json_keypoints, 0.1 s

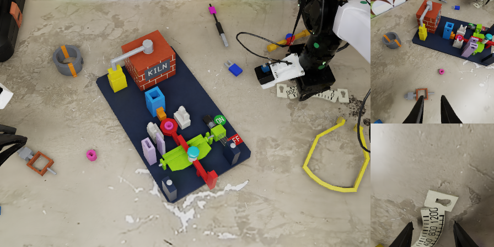R 454 -262 24, 1 0 -100, 98 17 1, 54. L 262 267 185, 55 -48 -68, -65 -76 1, 22. Camera 11 17 709, 46 -3 -89, -3 -100 2
{"right": {"points": [452.2, -262.2, 144.2, 416.9, -268.2, 23.7, 490.2, -255.3, 24.6]}, "left": {"points": [195.6, 324.3, 266.4, 248.3, 250.5, 185.0, 275.8, 282.7, 184.6]}}

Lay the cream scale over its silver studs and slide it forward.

{"right": {"points": [454.5, -261.6, 134.7, 417.0, -267.6, 14.7, 491.2, -254.6, 14.6]}, "left": {"points": [195.6, 324.4, 266.4, 248.1, 250.5, 184.9, 276.0, 283.1, 184.6]}}
